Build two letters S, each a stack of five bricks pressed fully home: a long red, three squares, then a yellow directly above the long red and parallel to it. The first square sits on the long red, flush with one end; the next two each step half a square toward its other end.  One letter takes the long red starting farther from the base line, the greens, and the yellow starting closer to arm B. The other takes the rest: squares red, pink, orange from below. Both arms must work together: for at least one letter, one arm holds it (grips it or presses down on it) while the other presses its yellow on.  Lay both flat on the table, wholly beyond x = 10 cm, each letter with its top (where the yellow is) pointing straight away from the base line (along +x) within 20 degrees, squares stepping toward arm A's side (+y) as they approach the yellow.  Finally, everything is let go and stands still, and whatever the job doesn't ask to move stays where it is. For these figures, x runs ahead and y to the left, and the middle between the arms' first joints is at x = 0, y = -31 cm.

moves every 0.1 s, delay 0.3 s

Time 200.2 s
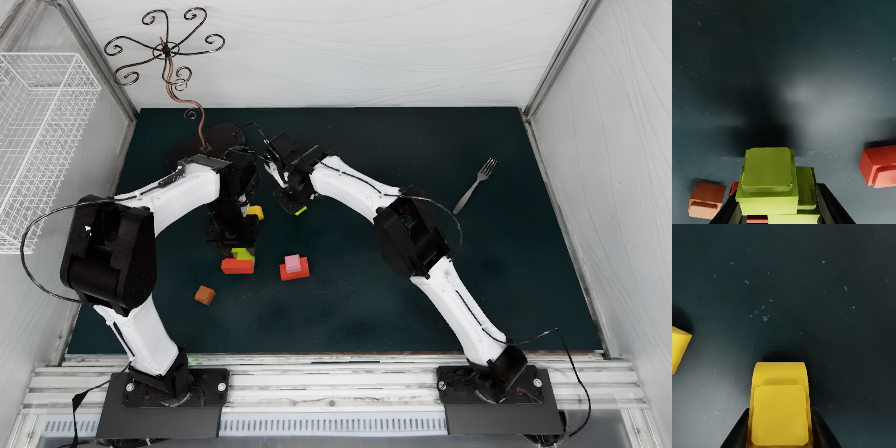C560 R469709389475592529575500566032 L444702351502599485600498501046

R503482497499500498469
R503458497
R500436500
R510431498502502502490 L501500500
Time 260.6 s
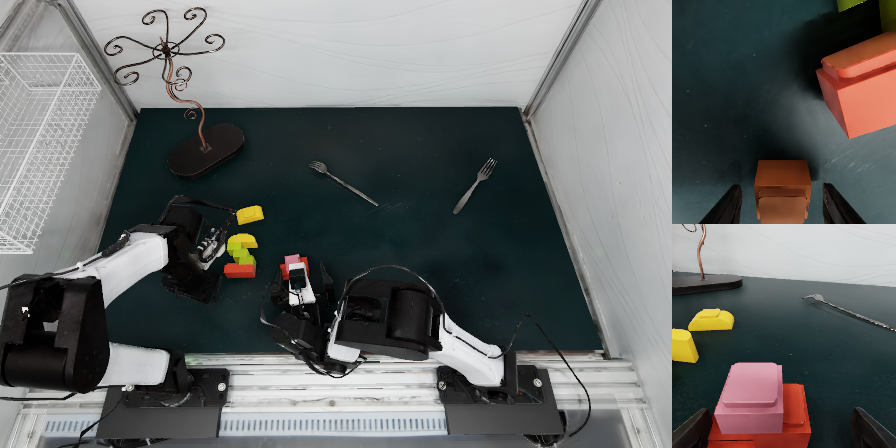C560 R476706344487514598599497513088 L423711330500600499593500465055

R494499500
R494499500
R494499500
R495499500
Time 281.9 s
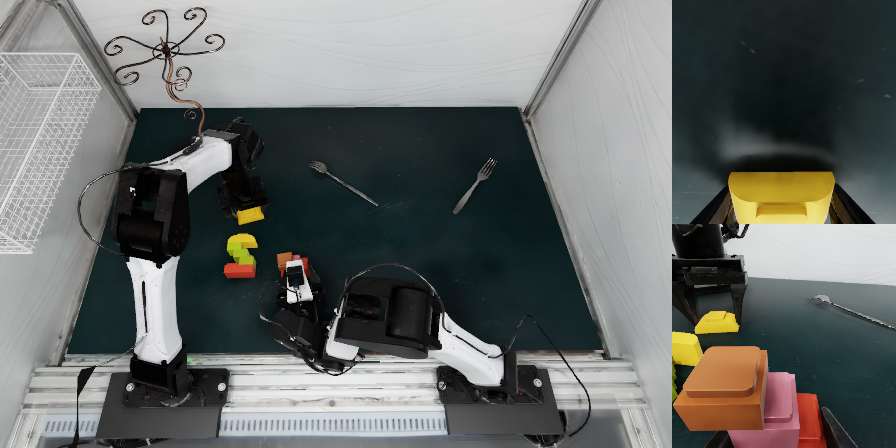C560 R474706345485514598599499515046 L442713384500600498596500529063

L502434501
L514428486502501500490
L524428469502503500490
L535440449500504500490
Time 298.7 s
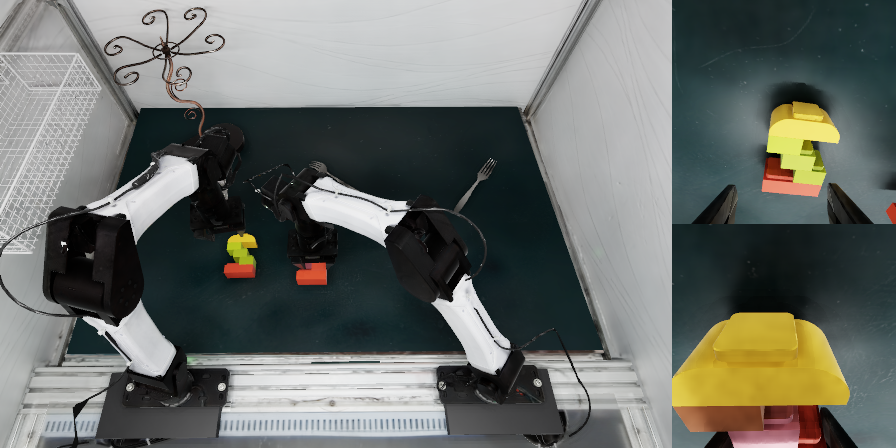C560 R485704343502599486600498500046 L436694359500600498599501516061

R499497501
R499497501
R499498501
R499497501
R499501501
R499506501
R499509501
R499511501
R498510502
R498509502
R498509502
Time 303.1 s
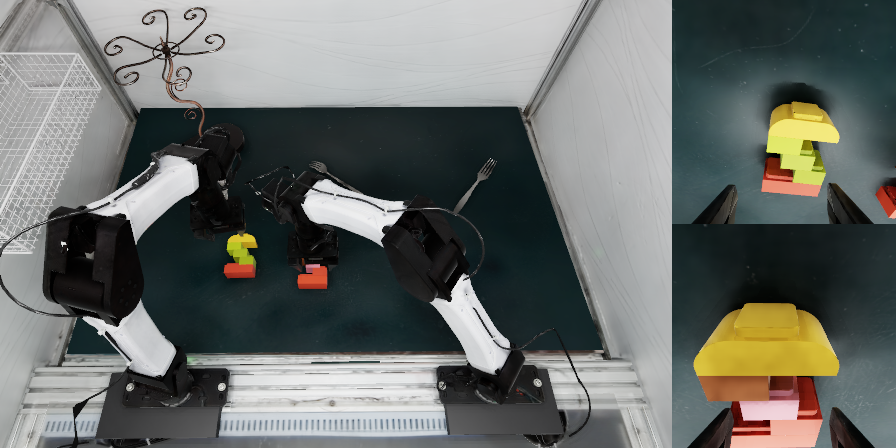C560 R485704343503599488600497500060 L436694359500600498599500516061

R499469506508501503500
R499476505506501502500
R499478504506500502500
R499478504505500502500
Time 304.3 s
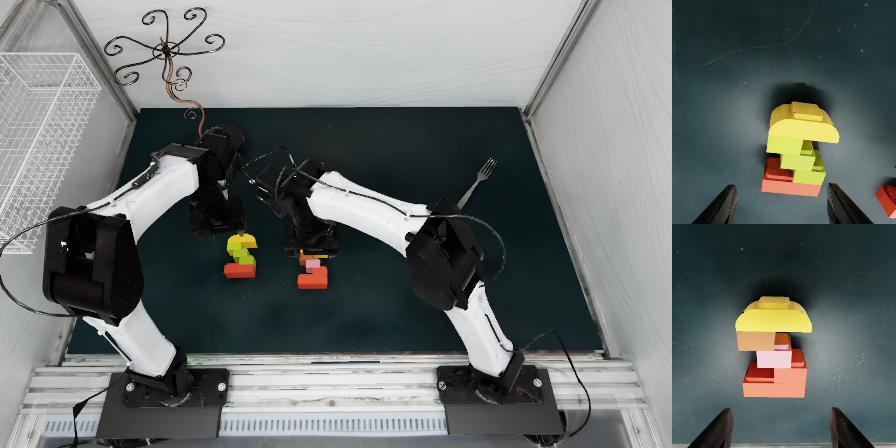C560 R484692345500600500600500500060 L436694359500600498599500516061

R500505500
R500505500
R500504500
R500504500
R500504500
R500504500
R500504500
R500504500
R500504500
R500504500
R500504500
R501503500
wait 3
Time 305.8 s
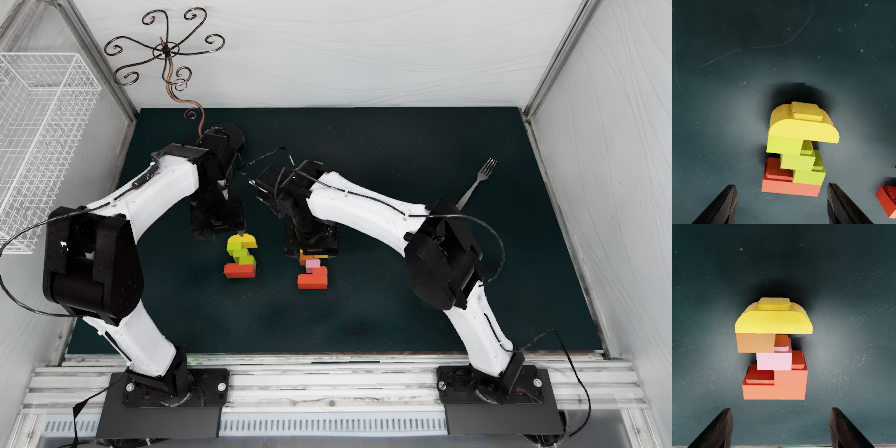C560 R484693345501600500600499500060 L436694359500600498599500516061

hold
hold
hold
hold
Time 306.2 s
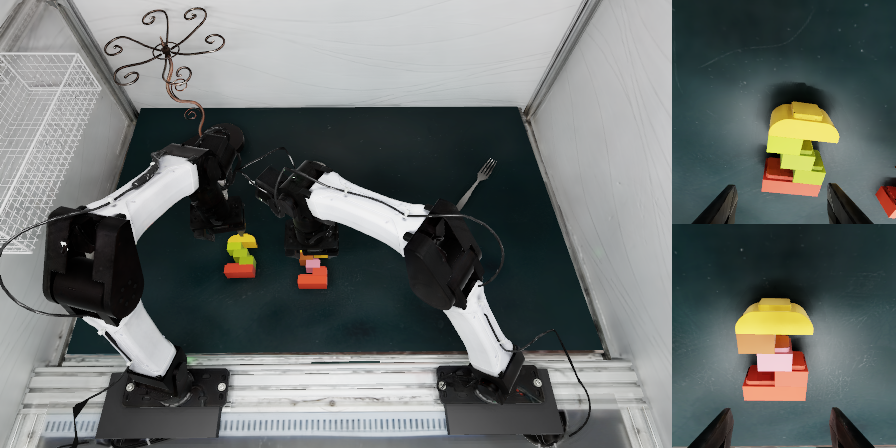C560 R484693345501600500600499500060 L436694359500600498599500516061

done
